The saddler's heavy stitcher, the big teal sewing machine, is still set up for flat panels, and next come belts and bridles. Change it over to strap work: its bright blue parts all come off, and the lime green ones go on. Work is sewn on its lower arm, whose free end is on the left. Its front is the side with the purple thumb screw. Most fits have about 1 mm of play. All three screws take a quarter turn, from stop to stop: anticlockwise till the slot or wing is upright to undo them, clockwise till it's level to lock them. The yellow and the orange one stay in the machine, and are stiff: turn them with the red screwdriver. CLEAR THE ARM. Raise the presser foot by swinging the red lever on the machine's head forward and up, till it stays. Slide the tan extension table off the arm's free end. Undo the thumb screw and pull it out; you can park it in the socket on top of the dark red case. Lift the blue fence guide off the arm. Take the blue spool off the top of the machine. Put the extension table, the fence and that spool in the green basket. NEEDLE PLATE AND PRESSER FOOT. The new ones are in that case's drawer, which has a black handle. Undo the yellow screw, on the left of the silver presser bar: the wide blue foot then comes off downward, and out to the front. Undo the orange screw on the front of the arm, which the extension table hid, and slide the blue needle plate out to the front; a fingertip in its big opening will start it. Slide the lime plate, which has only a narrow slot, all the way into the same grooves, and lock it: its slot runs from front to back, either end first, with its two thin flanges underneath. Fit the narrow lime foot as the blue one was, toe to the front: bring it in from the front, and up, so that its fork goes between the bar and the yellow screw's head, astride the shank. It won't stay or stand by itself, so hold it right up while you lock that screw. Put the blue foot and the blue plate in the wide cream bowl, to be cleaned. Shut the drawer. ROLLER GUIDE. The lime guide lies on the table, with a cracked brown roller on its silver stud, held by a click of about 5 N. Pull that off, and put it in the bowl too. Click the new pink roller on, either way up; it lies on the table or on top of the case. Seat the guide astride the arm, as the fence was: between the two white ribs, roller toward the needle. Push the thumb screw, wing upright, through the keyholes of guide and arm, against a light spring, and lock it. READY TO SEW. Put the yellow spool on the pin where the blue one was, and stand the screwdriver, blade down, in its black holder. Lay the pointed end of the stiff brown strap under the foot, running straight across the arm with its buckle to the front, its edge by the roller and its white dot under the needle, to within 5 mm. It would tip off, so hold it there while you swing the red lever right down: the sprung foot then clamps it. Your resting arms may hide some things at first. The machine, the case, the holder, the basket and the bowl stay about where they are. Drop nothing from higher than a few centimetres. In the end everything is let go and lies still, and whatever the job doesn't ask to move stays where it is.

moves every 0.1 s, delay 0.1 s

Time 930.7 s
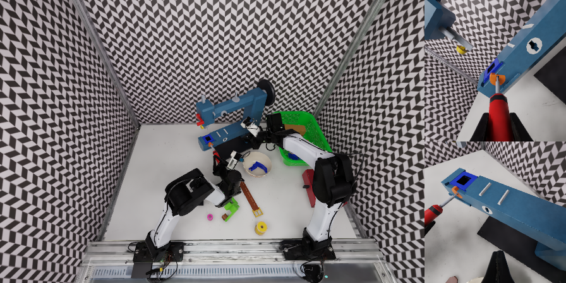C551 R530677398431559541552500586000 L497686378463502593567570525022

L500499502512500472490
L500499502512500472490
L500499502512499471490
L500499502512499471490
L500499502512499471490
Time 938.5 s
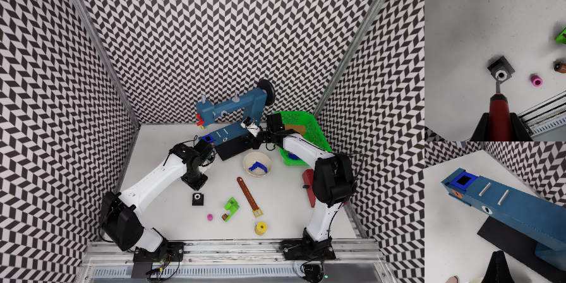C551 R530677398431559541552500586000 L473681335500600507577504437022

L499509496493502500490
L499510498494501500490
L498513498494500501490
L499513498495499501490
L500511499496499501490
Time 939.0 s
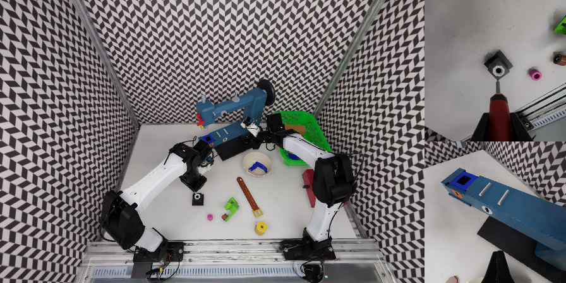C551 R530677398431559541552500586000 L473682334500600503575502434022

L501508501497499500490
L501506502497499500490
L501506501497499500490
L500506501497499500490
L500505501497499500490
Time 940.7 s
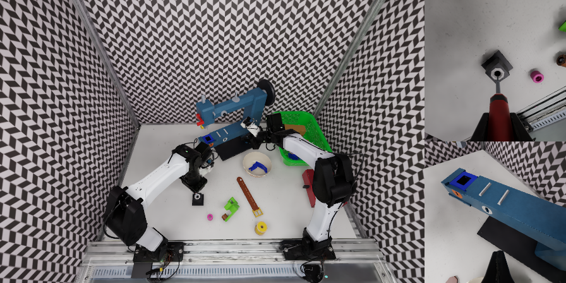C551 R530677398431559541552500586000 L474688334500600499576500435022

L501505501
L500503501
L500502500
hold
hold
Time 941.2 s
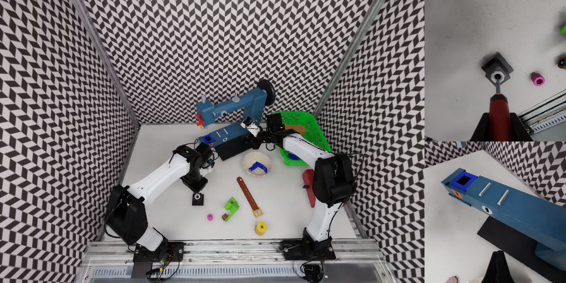C551 R530677398431559541552500586000 L474688335500600500576500435022

hold
L500503500
L500506500
L500508500
L500509500
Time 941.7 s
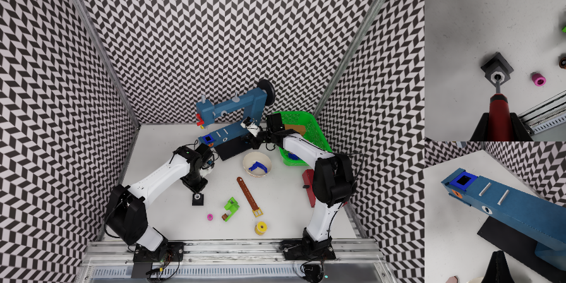C551 R530677398431559541552500586000 L474690335500600499576500435022

L501511501
L501514501
L501515501
L501514501
L501512502
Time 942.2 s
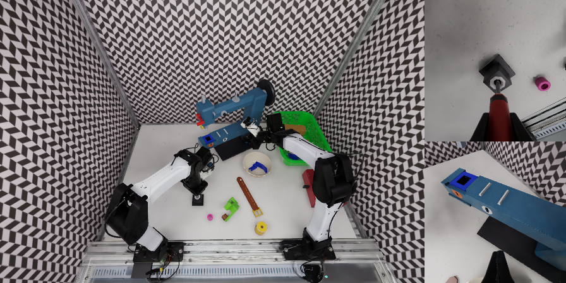C551 R530677398431559541552500586000 L474696334500600499576500435022

L501507502
L501507502
L501507502
L500509501
L500509501
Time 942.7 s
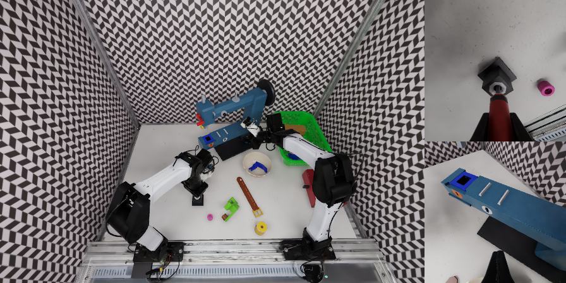C551 R530677398431559541552500586000 L474699334500600499576500435022

L500506501
L500503502
hold
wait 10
L501500501500501499540
L501500501500501499540
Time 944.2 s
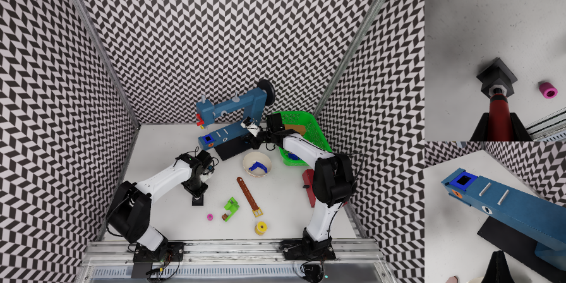C551 R530677398431559541552500586000 L474700335500600499576499435028

L501500500500500500540
L499499497500500501515
L499498496499500501511
L498498496
L499498497
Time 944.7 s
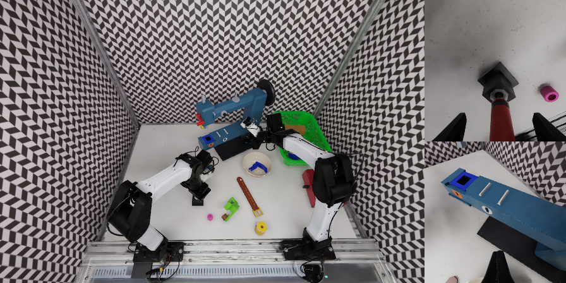C551 R530677398431559541552500586000 L474701336501600500576499435074

L499498497
L499498498
R493499499496505504500 L499486498
R486497498492510509500 L500475499
R482496499489515512500 L501464500
R479496497487517514500 L502458501
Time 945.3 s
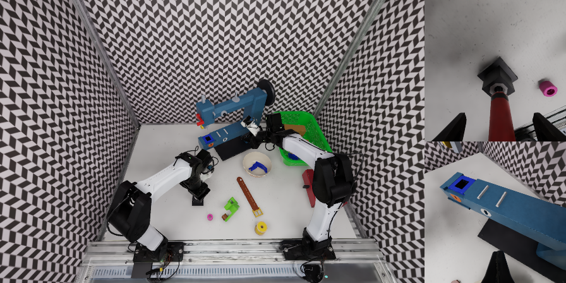C551 R528677398431558543556506583000 L473698335500600498576499435074

R480493498487519515500 L500457499
R482490500487521516500 L499459496
R484487501487522516500 L498469503505500496500
R484485501488522517500 L498479510510500492500
R484484501489522517500 L499488519515500487500
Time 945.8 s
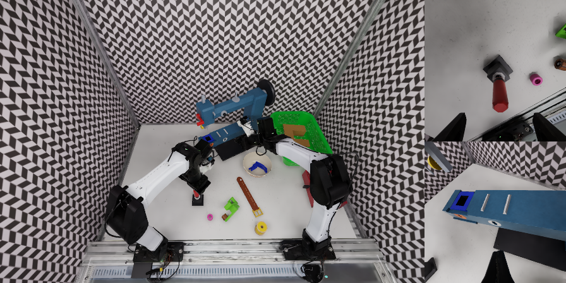C551 R520678397431556547569529566000 L474685336502600502576500435074

R484485500489522517500 L500493526518501484500
R484485501489522517500 L504496532521502482500
R485485501489522517500 L509495536523504480500
R486485501489523517500 L511492539525504479500
R487486501488523517500 L513490542526505479500
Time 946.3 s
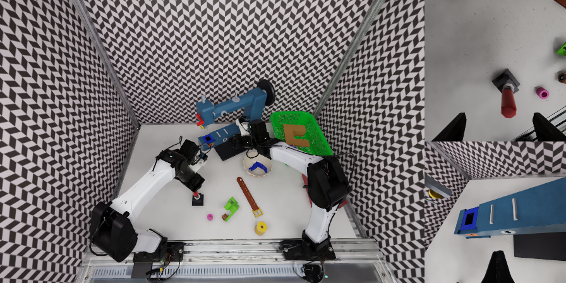C551 R513677396434552554575550543000 L471685342517597520577499437074

R487487500488523517500 L513487543527505479500
R487487500489523517500 L514485544528505478500
R487487501489523517500 L513483544529505478500
R487487501490523518500 L513480543530505478500
R487487502490523518500 L512477543531505478500
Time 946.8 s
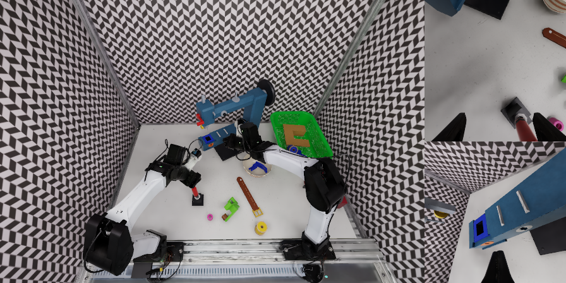C551 R506676394439551561572568515000 L471687353537584540577497436074

R487487503490523518500 L512474543532506478500
R487488504490524518500 L511471543533506478500
R486488504490524518500 L511468543533506479500
R487494504489524517500 L510467541533506479500
R487500503488523516500 L508468540533505479500
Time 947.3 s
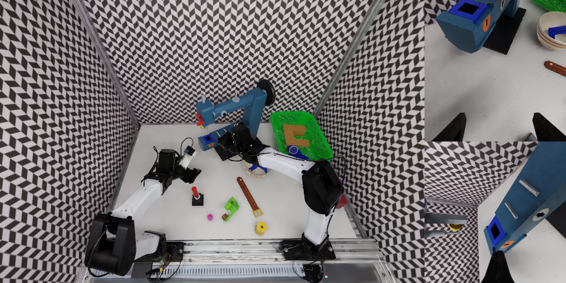C551 R498671393445547569554583487000 L472687366555558560575497434074

R489505502487523516500 L507469529526504484500
R490507501486523515500 L508468520521504489500
R490507501487522514500 L508466513517503493500
R490507502488521513500 L505474509513503495500
R492510507491518510500 L504481506509502496500
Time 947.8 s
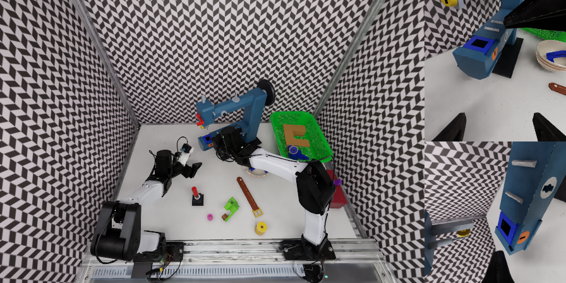C551 R492670392452548574532588464000 L473683372562540567574499433074

R493514511493514507500 L503485505507502497500
R496517516495511503500 L502488504506501498500
R498516517497508501500 L500492503504500499500
R499513516498506500500 L500495502
R501510512499504499500 L499498501
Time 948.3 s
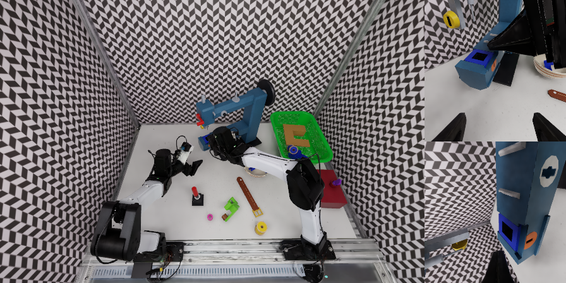C551 R489673395456549575523587457000 L474679373564535569573501431074

R500508510499503499500
R501509510499503499500
R500510512499503499500
R500512512499503498500
R499512511499503498500
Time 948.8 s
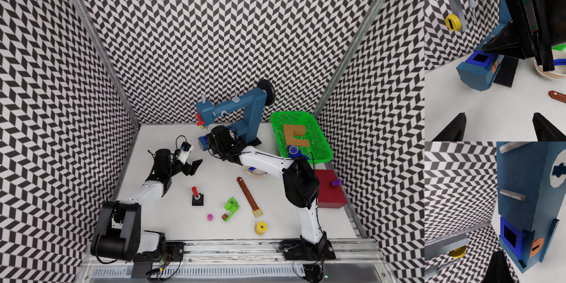C551 R487675398456549576521587456000 L474679374564534569573502432074

R500511509499502498500
R502509506499502498500
R503508505
R503507504
R502507504
R502507504
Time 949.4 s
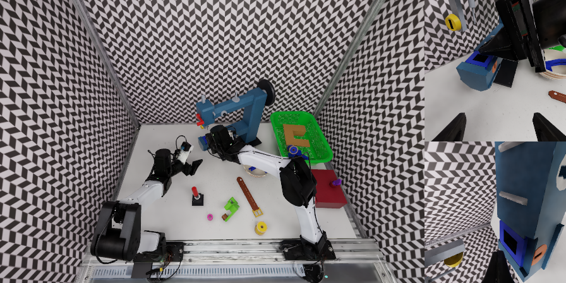C551 R486676399457549576522587456000 L474679374564534569573502432074

R503507504
R503505503
R503502502
hold
hold
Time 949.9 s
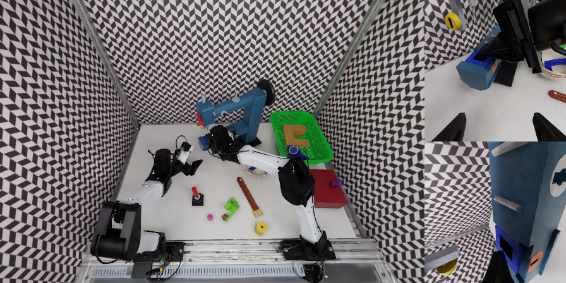C551 R487678400459550576523586455000 L474679374564535569573501432074

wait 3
R499502500
R499505500
R499508500
R499511501
R499513501
R499515500
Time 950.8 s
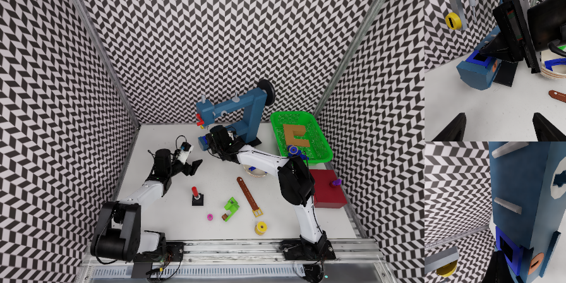C551 R487678401459550576522587455000 L474679374563535569573501432074

R501514496
R502514493
R503512489
R503506487
R506504485
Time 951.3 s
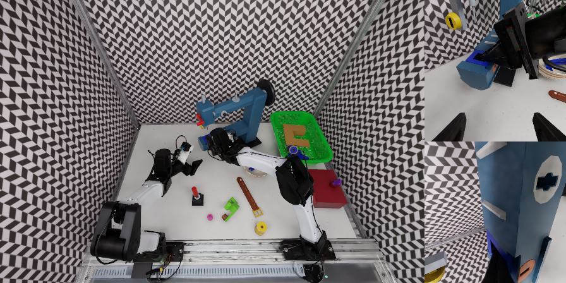C551 R487681401459550577522587456000 L474679374563535569573501432074

R508504482
R509505480
R508505481
R507505482
R507505482498499498500
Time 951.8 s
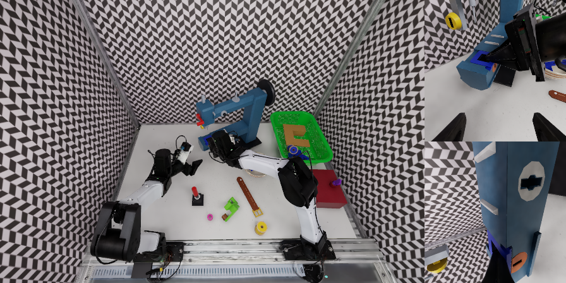C551 R489681398459548578520588457000 L474679374563535569573501432074

R507506481498499498500
R507506482498499498500
R505506484497499498500
R504506487497499498500
R503506488497499498500
